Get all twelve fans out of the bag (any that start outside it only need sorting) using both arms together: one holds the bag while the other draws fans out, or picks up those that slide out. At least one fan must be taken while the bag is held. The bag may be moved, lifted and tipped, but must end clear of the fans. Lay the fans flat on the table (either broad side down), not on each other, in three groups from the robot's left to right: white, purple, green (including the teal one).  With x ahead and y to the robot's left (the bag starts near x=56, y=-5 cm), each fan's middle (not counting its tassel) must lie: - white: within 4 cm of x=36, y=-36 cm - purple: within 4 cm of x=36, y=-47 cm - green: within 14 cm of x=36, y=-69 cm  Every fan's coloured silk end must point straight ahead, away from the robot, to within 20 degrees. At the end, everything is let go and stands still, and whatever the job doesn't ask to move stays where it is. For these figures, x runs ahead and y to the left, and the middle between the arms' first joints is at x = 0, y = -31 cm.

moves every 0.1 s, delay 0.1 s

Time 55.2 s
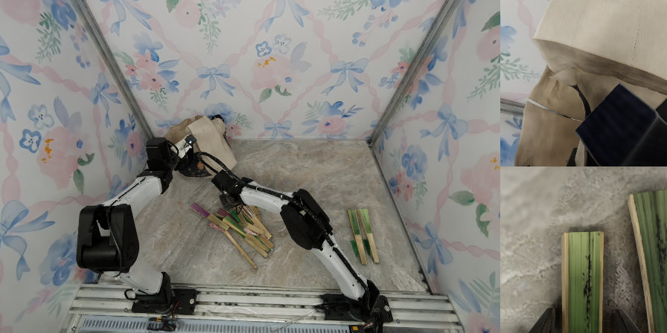C551 R477711371480589540589499546046 L427660405497539592561574471006

hold
hold
hold
R500500499499500500466
R500499499499500500466
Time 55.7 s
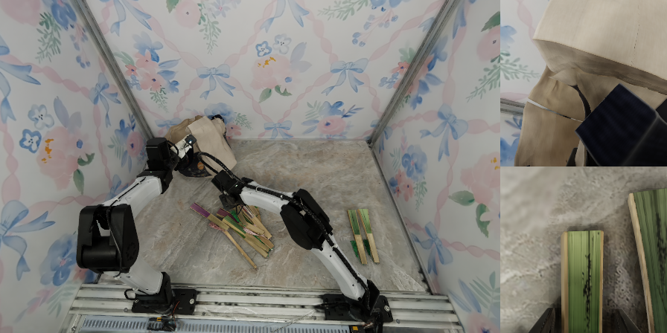C551 R477711371480590540589499546038 L427660405497539592561574471006

R500499500499500500482
R499499500499500500485
R499499500500500501485
R498498501500500501485
R498499500
R499499500
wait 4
R505490495498500497490
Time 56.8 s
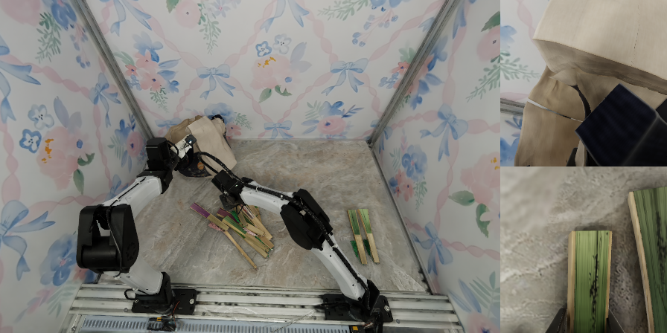C551 R478711371480590539589499546027 L427660405497539592561574471006

R512481490495500494490
R507455496498500498490
R500430503503501503490
R511416509509503510490
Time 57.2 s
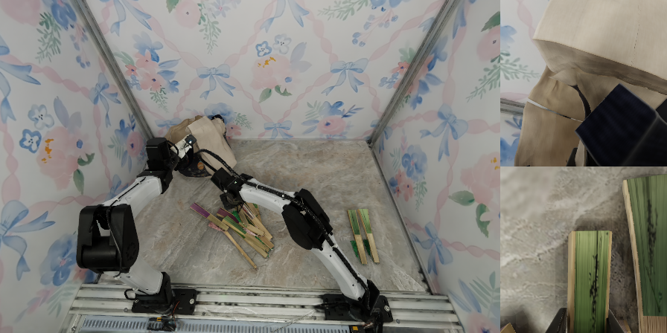C551 R479707369484592535589498546027 L427660405497539592561574471006

R526409511513506515490
R556425503512509514490
R569440501512511513490
R577463495510512510490
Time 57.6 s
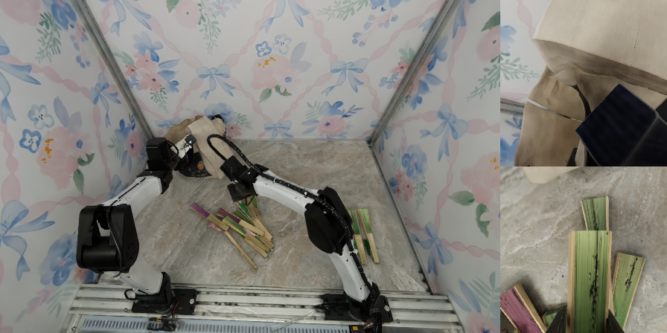C551 R492689369481589541591501541027 L427660405497539592561574471006

R578478492509512507490
R578484490508511506490
R578484490509510506490
R577483491511509505490
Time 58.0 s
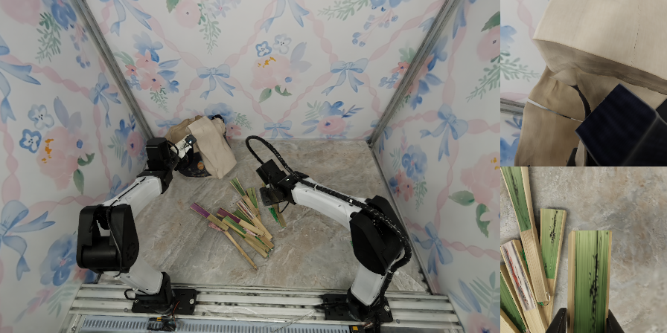C551 R521688362486589543596501527027 L427660405497539592561574471006

R577485491511508504490
R576490490511507503490
R577495489510507502490
R572499489510505501490
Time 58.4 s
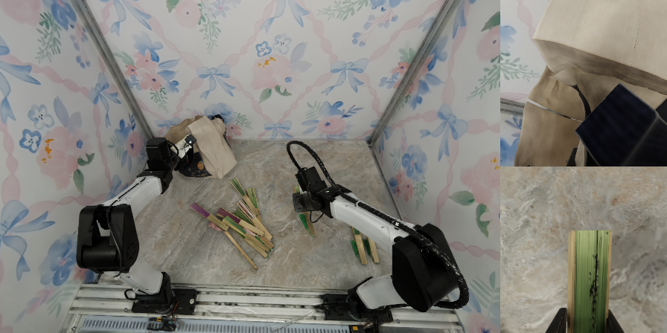C551 R550688355492588548599502513027 L427660405497539592561574471006

R566500490510504500490
R560500494511503500490
R558500496512502499490
R551504501514502498490
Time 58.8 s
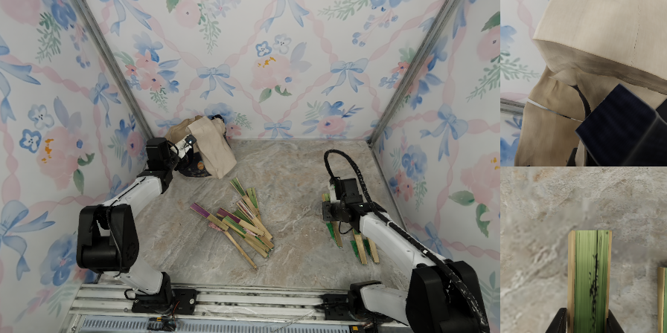C551 R575692349498587550600501501027 L427660405497539592561574471006

R544508505514502498490
R522517508513499498490
R507522512512498498490
R497524510509496499490
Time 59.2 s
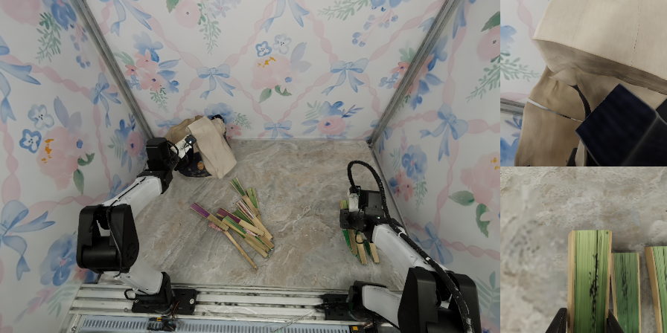C551 R590700345503585553600501493027 L427660405497539592561574471006

R496521508507497499490
R496512506507497499490
R497508503505497499490
R497502504505497499490
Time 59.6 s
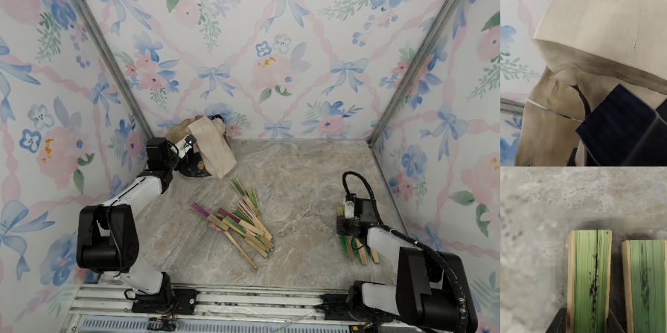C551 R589710344502586551600501494027 L427660405497539592561574471006

R497497505505498499490
R497495506506498499514
R498494505506498499512
R498495505506498499510
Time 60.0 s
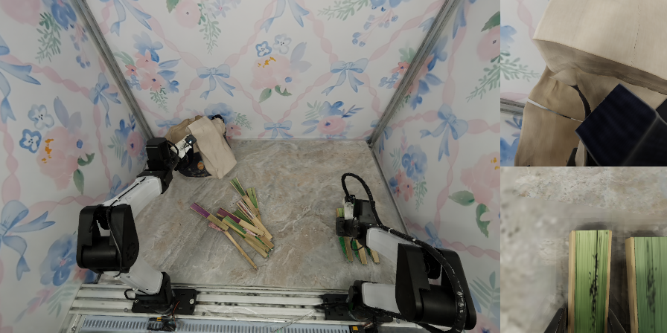C551 R589711344502586551600501494034 L427660405497539592561574471006

R497495504505498499500
R497495503504498499500
R498494504504498499500
R499496503
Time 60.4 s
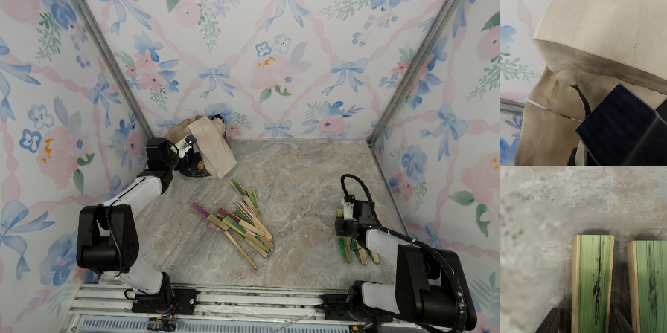C551 R589711344502584554600501495039 L427660405497539592561574471006

R500498501
hold
hold
hold
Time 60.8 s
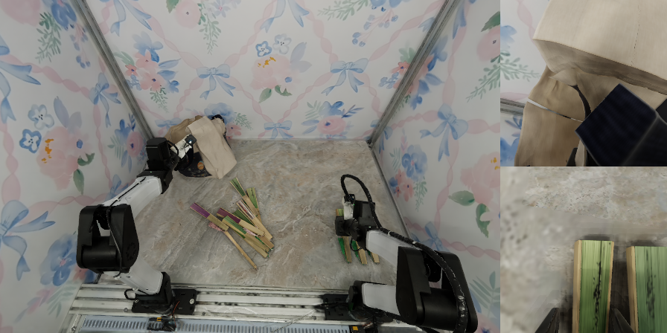C551 R589710345502583556600500496039 L427660405497539592561574471006

R498495487493501501500
R496489475487501501500
R485469481488500501500
R475452493490498500500
